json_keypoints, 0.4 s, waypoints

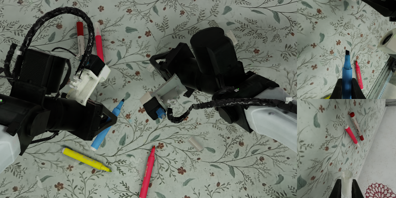R 404 -72 99, 55 57 -61, 45 42 79, 14. L 298 50 108, -1 -63 -78, -52 -66 54, 14. Camera 154 -6 750, 26 -5 -97, -17 -99 0
{"right": {"points": [337.8, -139.9, 172.6, 396.3, -79.2, 85.5, 411.5, -64.9, 112.3]}, "left": {"points": [299.9, 125.6, 201.7, 289.5, 39.2, 117.4, 307.3, 61.6, 99.1]}}

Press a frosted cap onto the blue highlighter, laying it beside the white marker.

{"right": {"points": [322.2, -121.3, 172.0, 384.5, -43.4, 104.6, 390.8, -35.9, 122.0]}, "left": {"points": [312.5, 122.0, 207.6, 304.6, 33.2, 126.7, 314.3, 45.7, 114.5]}}
